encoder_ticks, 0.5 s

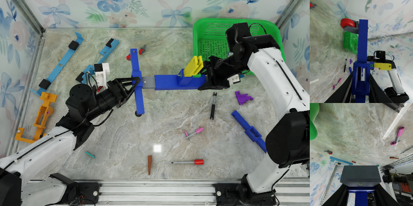R joints 9 106 95 -69 -34 94, 360 -151 183, 3 57 -82, -99 -10 -11, 46. L joints -25 76 32 37 26 -74, 331 70 232, 62 -78 -11, -9 -21 97, 30. Camera -2 0 844, 39 1 -92, 0 -100 -1
2156,3253,3124,1258,1659,3117,46,1767,2913,2411,2471,2345,1202,30

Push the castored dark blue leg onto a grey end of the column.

2155,3254,3124,1257,1662,3116,0,1769,2915,2405,2466,2363,1204,0
